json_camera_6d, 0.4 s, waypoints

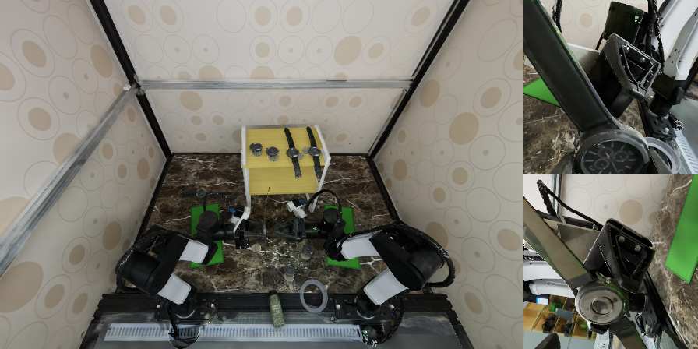R 53 196 742, -100 1 0, 0 44 90, 68. L 2 199 742, 100 0 1, 1 55 -83, 47. Camera 876, 1 -64 -77
{"right": {"position": [0.053, 0.196, 0.742], "rotation": [-0.008, -0.899, 0.437, 0.000, 0.437, 0.899], "gripper": 0.068}, "left": {"position": [0.002, 0.199, 0.742], "rotation": [0.000, -0.835, -0.550, 0.007, 0.550, -0.835], "gripper": 0.047}}

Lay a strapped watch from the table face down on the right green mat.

{"right": {"position": [0.020, 0.191, 0.736], "rotation": [-0.007, -0.898, 0.439, 0.003, 0.439, 0.898], "gripper": 0.067}, "left": {"position": [0.002, 0.199, 0.742], "rotation": [0.000, -0.835, -0.550, 0.007, 0.550, -0.835], "gripper": 0.041}}
